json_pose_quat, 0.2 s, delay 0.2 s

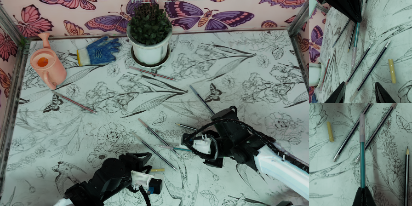R 227 -96 65, 14 54 -83, 98 -22 3, 6. L 196 60 86, 50 -69 -53, -72 2 -70, 43. Camera 21 38 893, 42 -1 -91, -5 -100 -1
{"right": {"position": [0.227, -0.096, 0.065], "rotation": [0.172, -0.743, -0.602, -0.235], "gripper": 0.006}, "left": {"position": [0.196, 0.060, 0.086], "rotation": [0.005, -0.506, 0.713, -0.486], "gripper": 0.043}}

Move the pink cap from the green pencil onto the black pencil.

{"right": {"position": [0.217, -0.089, 0.074], "rotation": [0.214, -0.661, -0.689, -0.209], "gripper": 0.000}, "left": {"rotation": [0.006, -0.506, 0.713, -0.486], "gripper": 0.044}}
